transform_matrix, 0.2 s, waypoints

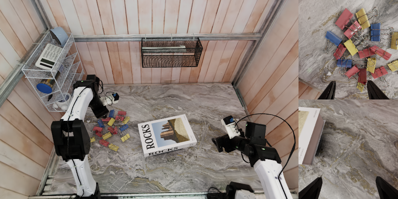R 247 -296 149, 65 23 -72, 33 -94 0, 88. L 412 303 139, 14 -8 -99, -85 -52 -8, 49. Camera -118 60 886, 64 -1 -77, -3 -100 -1
right matrix: 0.684 0.329 0.651 0.247 0.237 -0.944 0.229 -0.296 0.690 -0.003 -0.724 0.149; gripper: 0.088
left matrix: 0.504 -0.852 0.142 0.412 -0.853 -0.517 -0.077 0.303 0.139 -0.082 -0.987 0.139; gripper: 0.049

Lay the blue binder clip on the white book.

right matrix: 0.681 0.334 0.651 0.248 0.237 -0.942 0.235 -0.295 0.692 -0.006 -0.721 0.149
left matrix: 0.492 -0.871 0.008 0.399 -0.870 -0.492 -0.035 0.326 0.035 0.011 -0.999 0.128; gripper: 0.048
